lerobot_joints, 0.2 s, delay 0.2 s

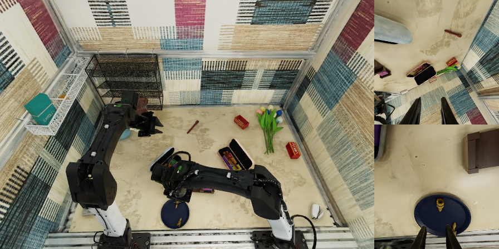R joints 70 119 99 -63 1 86, 154 98 79, 4 11 -99, -29 -95 -12, 25. L joints -6 100 97 -62 35 -89, 396 169 228, 28 -60 -75, 91 -9 41, 25. Camera -108 54 875, 63 0 -77, -1 -100 -1
{"right_j1.pos": 69.8, "right_j2.pos": 119.1, "right_j3.pos": 99.1, "right_j4.pos": -62.7, "right_j5.pos": 1.0, "right_j6.pos": 86.2, "right_grip.pos": 27, "left_j1.pos": -5.5, "left_j2.pos": 100.3, "left_j3.pos": 97.1, "left_j4.pos": -61.9, "left_j5.pos": 35.0, "left_j6.pos": -89.5, "left_grip.pos": 27}

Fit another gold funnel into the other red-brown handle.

{"right_j1.pos": 69.8, "right_j2.pos": 121.6, "right_j3.pos": 99.5, "right_j4.pos": -62.4, "right_j5.pos": 1.2, "right_j6.pos": 85.8, "right_grip.pos": 28, "left_j1.pos": -5.5, "left_j2.pos": 100.3, "left_j3.pos": 97.1, "left_j4.pos": -61.9, "left_j5.pos": 35.0, "left_j6.pos": -89.5, "left_grip.pos": 28}
